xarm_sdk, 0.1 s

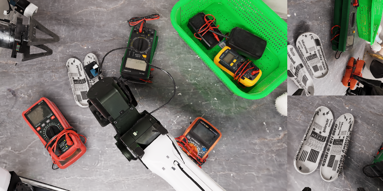R 316 150 121, 47 53 -70, 75 -66 0, 44. L 402 326 144, 26 -81 -52, 17 -49 85, 70. Camera 153 3 750, 28 7 -96, 25 -97 0
right.set_servo_cartesian([316.0, 149.9, 120.7, -179.7, -45.4, 48.2])
right.set_gripper_position(422)
left.set_servo_cartesian([402.0, 326.3, 144.3, 121.3, 0.4, 18.2])
left.set_gripper_position(670)

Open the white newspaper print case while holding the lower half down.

finish()
